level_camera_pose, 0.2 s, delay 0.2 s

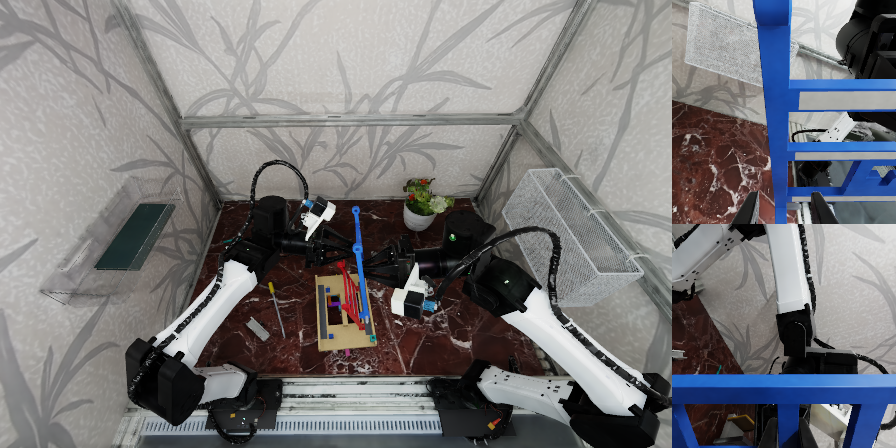R 48 457 266, -99 14 -1, -14 -92 36, 10. L 18 518 355, 99 11 -9, -4 -36 -93, 29. Camera 888, -1 77 64, 100 1 0
R512614316401514499486408536010 L505630339599511491496464407029

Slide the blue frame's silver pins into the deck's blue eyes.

R512614316401514499486408536000 L509630340599511492496465407030
